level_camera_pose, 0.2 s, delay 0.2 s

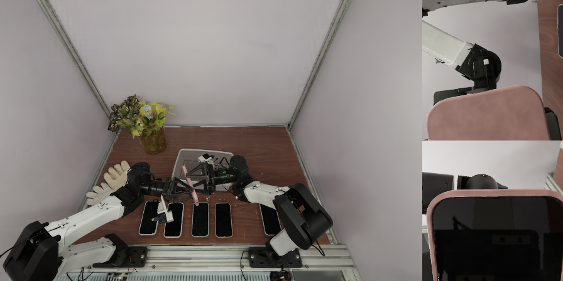R -87 628 343, -99 1 -17, 1 100 -3, 92. L -89 631 298, 99 12 -10, -10 98 17, 80. Camera 871, -1 75 66, 100 2 0
R478657336401501483501600497092 L478658324599512490490598517080

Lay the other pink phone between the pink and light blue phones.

R478658336401501484501600498092 L478658325599512490490598517060
